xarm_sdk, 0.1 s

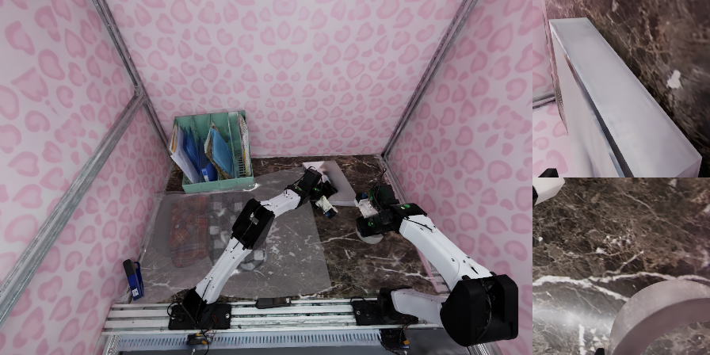R 254 -274 113, 31 8 -95, 19 -98 -2, 14. L 452 -209 41, 28 -78 -57, -17 54 -82, 76. Camera -123 79 873, 64 0 -77, -2 -100 -1
right.set_servo_cartesian([254.5, -274.0, 113.3, -178.8, -18.9, 10.6])
right.set_gripper_position(125)
left.set_servo_cartesian([452.4, -209.0, 41.1, -124.5, 1.2, -161.1])
left.set_gripper_position(684)

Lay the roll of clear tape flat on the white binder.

right.set_servo_cartesian([309.3, -260.8, 124.0, -179.5, -23.0, 10.5])
right.set_gripper_position(0)
left.set_servo_cartesian([440.8, -181.3, 65.1, -124.7, 1.0, -161.0])
left.set_gripper_position(686)
